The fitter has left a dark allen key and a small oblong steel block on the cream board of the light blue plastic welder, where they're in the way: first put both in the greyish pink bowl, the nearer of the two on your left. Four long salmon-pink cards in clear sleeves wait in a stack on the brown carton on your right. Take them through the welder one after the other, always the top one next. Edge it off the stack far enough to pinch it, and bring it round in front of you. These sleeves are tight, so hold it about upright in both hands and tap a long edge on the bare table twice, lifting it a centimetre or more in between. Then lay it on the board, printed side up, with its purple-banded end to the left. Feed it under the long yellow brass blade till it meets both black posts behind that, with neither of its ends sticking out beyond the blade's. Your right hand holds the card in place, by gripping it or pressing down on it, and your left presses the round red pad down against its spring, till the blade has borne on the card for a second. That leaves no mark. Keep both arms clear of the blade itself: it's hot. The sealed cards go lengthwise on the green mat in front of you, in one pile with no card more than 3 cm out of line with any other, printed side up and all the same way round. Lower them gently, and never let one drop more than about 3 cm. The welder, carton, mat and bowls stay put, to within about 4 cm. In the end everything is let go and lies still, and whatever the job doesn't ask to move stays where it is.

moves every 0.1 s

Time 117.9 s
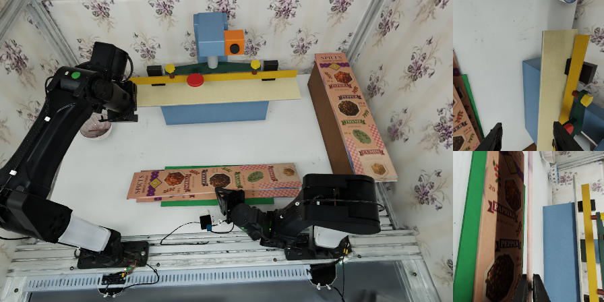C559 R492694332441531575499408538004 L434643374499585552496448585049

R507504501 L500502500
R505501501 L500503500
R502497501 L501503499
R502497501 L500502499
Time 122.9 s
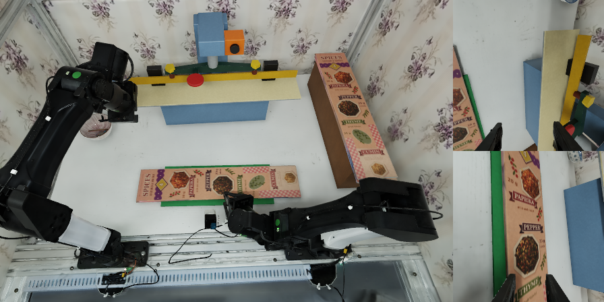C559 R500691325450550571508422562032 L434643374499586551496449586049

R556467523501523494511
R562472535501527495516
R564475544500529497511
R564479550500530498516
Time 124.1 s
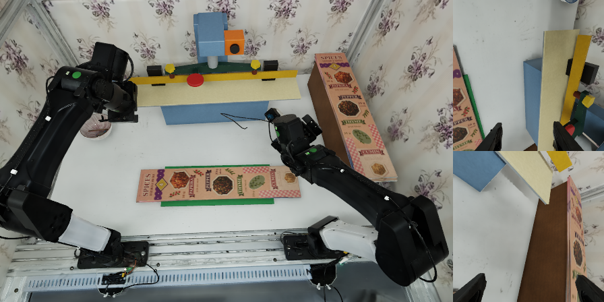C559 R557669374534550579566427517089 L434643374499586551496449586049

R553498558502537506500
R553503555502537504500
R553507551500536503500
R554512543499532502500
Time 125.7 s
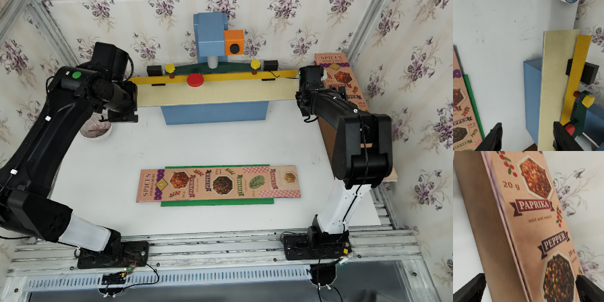C559 R592674404570554546569434471089 L434643374499586551496449586049

R501507498497501498500
R501503498
R500502498
R501501499
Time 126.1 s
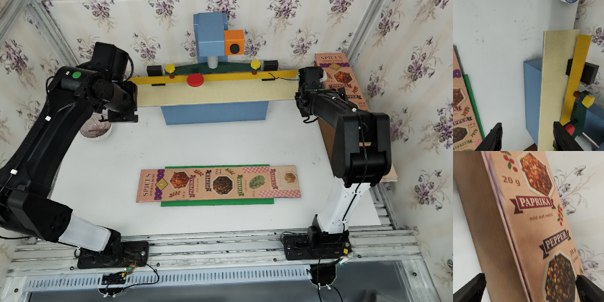C559 R592675404572553545568433471089 L434643374499586551496449586049

hold
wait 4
R501502500500499500500
R501502502
R504505503502499500500
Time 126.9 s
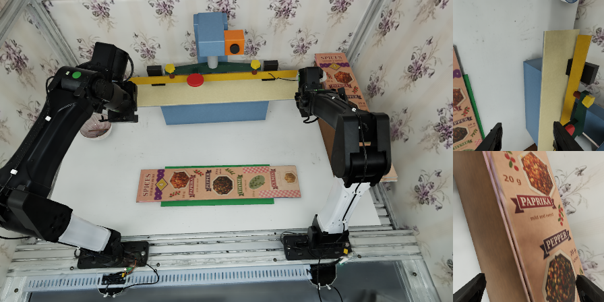C559 R592675404572553545568432472089 L434643374499586551496449586049

R508508504
R510514503
R509517503503499501500
R504521502502499502500
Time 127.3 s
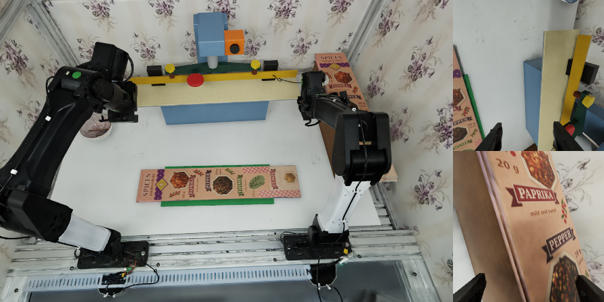C559 R596680403573553544567431471089 L434643374499586551496449586049

R500522501501499502500
R498514503501498502500
R498513502500498503500
R495513500499498504500
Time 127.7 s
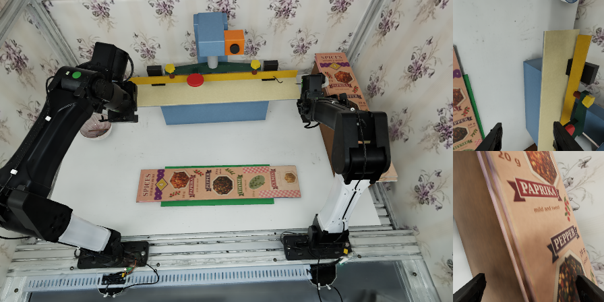C559 R596681404574551544565431470090 L434643374499586551496449586049

R493514499498499504500
R489514498498499504500
R486514497498499504500
R481514496498500504500
R476514497498499504500
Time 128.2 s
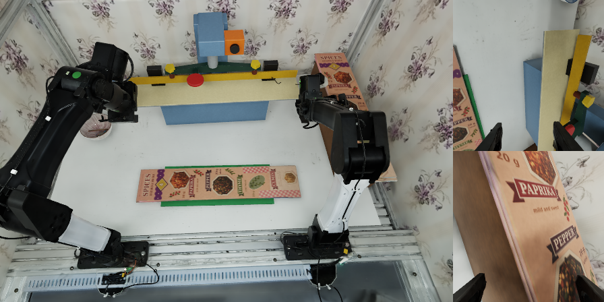C559 R595681404575550544565430468090 L434643374499586551496449586049

R474514498497498505500
R475514499497498505500
R478514500497498505500
R481514500497497505500
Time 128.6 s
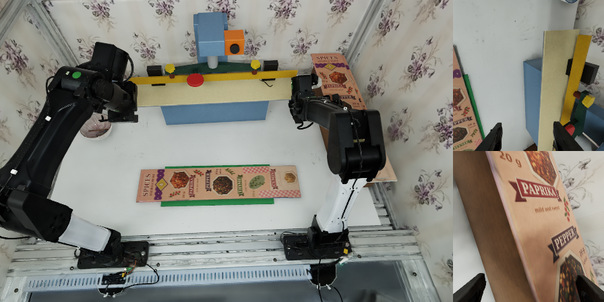C559 R590681404576549543564430469090 L434643374499586551496449586049

R485512499497497506500
R487509498496497506500
R488503498496497506500
R489498498496497506500
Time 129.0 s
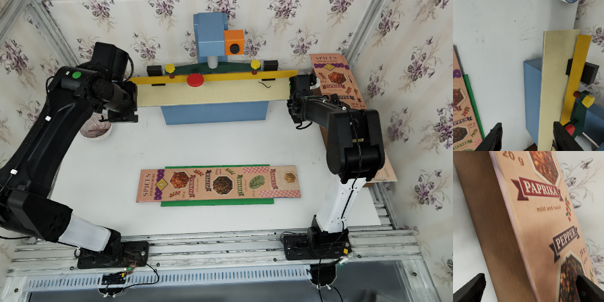C559 R589681403575550542564429471090 L434643374499586551496449586049

R489491499498497506500
R490485501500498505500
R491481503503498505500
R492478505505498505500
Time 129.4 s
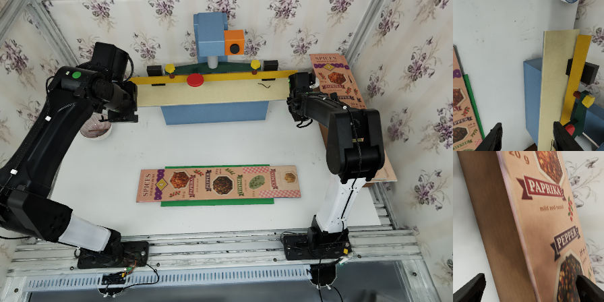C559 R589680402574553541565429475090 L434643374499586551496449586049

R493481504506498504500
R493482504506499504500
R493482504506499504500
R493482504506499504500
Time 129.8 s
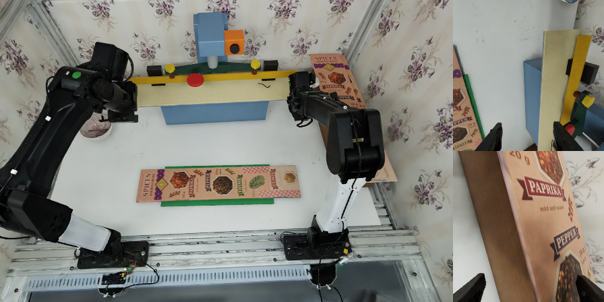C559 R588680402574554540566429475090 L434643374499586551496449586049

R493482504507499504500
R493482504507499504500
R494484504506499503500
R497488503504499502500
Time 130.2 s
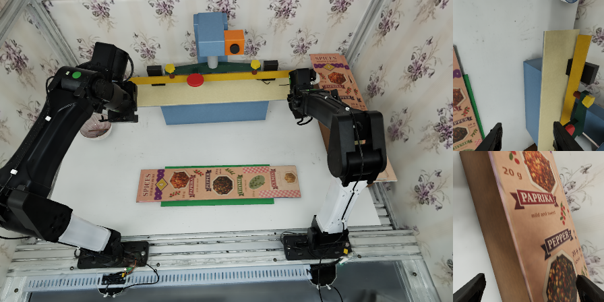C559 R587676403572554544568432472090 L434643374499586551496449586049

R499496502
hold
R500503500
R501502499
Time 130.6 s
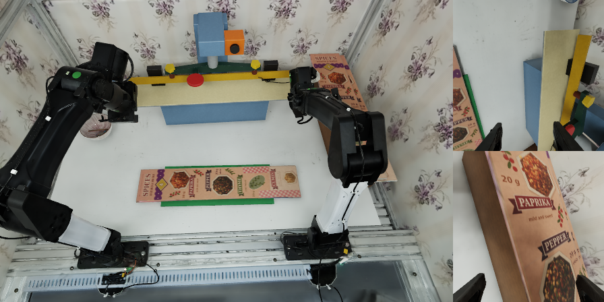C559 R586675404571554545568433472090 L434643374499586551496449586049

R501502499
R501502500
R501502499
R501502499
R501502500
R501502499
R501502499
R502498500499500494500
R504494500499499489500
R505491498497498481500
R504490496496497474500
R503488493494497469500
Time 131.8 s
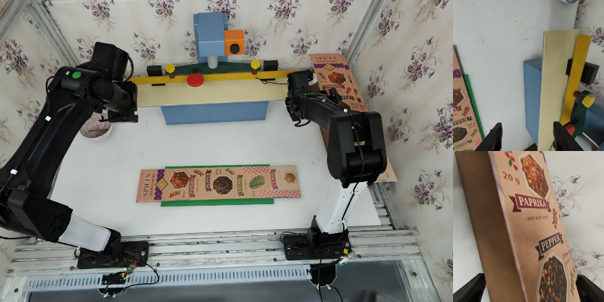C559 R588675403577544546558422477090 L434643374499586551496449586049

R502485492494497467500
R502482492496497469500
R502481492497498471500
R502480492498498474493
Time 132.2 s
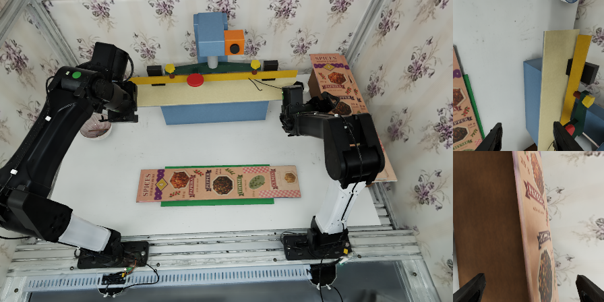C559 R588676400584527548537408488090 L434643374499586551496449586049

R502479492499499476493
R501483491499499479485
R500488491499499481488
R500496492498499483482
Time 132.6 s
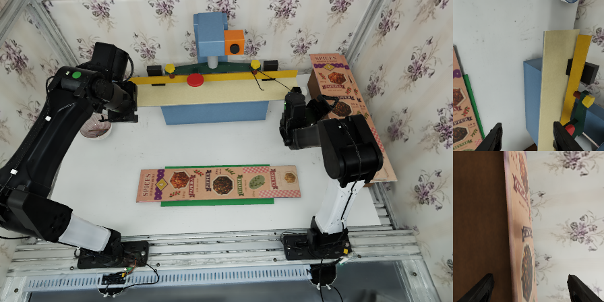C559 R590672397586509551515401492070 L434643374499586551496449586049

R500501492496499485488
R500505493496499488482
R499507493496500492488
R499506495498500495476
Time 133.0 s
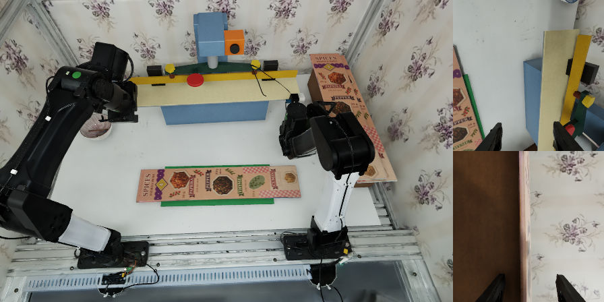C559 R590673395586502551504400497046 L434643374499586551496449586049

R499505496499500497482
R499505497499500498490
R499506497
R499508497
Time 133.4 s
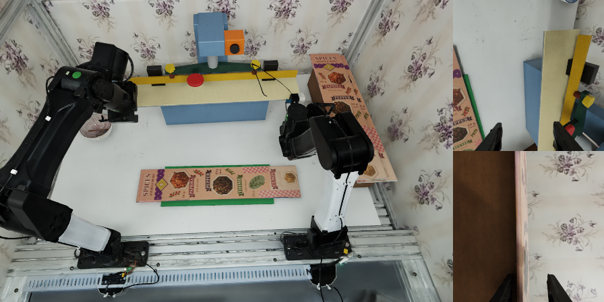C559 R590672395586500552503400496032 L434643374499586551496449586049

R499508497
R499507498498500499468
R499504498499500500468
R499501499500500500488
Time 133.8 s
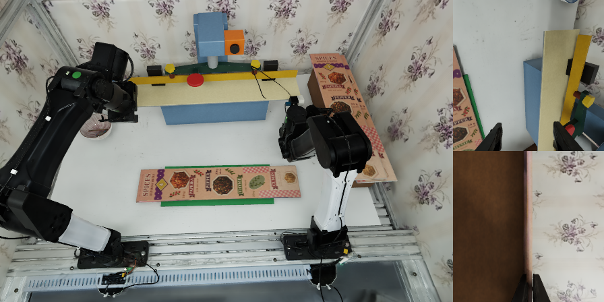C559 R590674394586501552501400499004 L434643374499586551496449586049

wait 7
R500499498500501501498
R499497497498501500498
R499489494497501500498
R498481491495501500498
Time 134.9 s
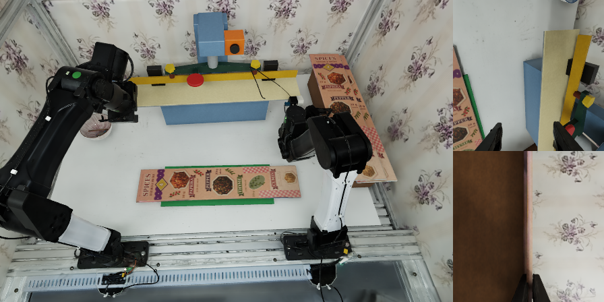C559 R590674394586501552502400499004 L434643374499586551496449586049

R498467488494501500498
R497456487494501499498
R496448485494500499497
R495447484493499500498
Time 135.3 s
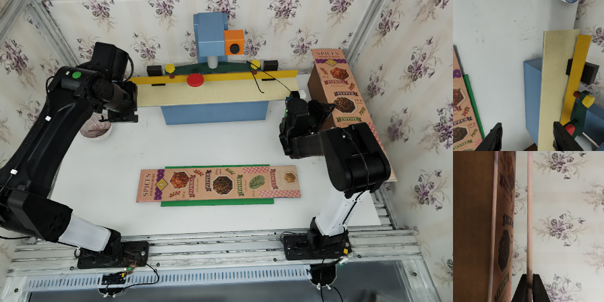C559 R588661389586503551503400502004 L434643374499586551496449586049

R490449477492495501498
R485449471492492503497
R479457461492487504497
R476465455492484506498
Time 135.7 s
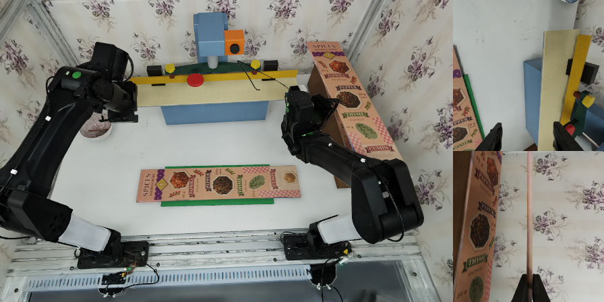C559 R583647381582507557506400503004 L434643374499586551496449586049

R474477449491481506497
R474487446489479507498
R475496443489478507498
R476501442489478507498
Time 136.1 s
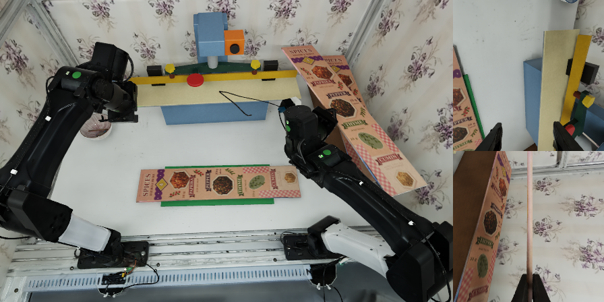C559 R573639365566514574515401506004 L434643374499586551496449586049

R477503444490478507497
R479503447490479508497
R473503451488477511497
R466504453486474513497
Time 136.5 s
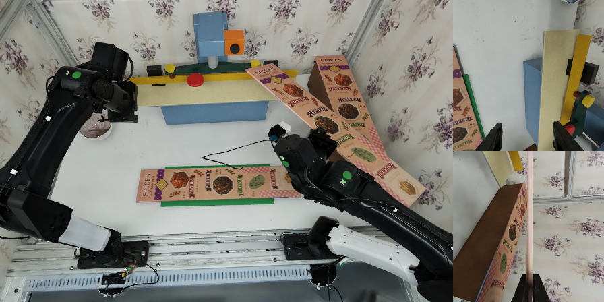C559 R559638347536527589523405519004 L434643374499586551496449586049

R451507459482469515497
R441512465478465515497
R435514477475463514497
R429512485475460514497
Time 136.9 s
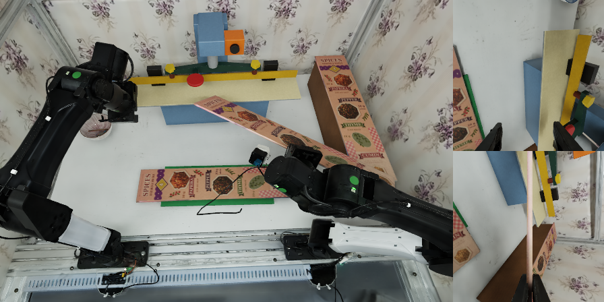C559 R539643338497548588526415547004 L434643374499586551496449586049

R428509496475461514497
R426506504475461515497
R428507512475462515497
R429507515475463516497
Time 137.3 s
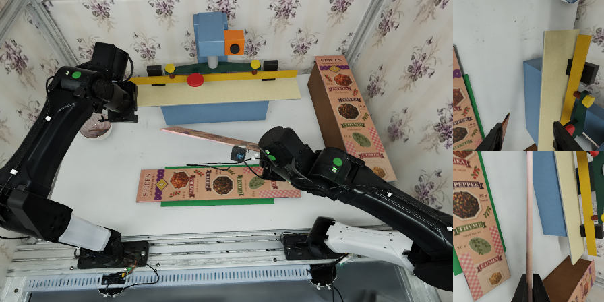C559 R524650341475568569520434572004 L434643374499586551496449586049

R432511523475465516497
R435514529475468516497
R446517536476475515497 L503508498495500499500
R455519540478480513497 L505516495490500499500
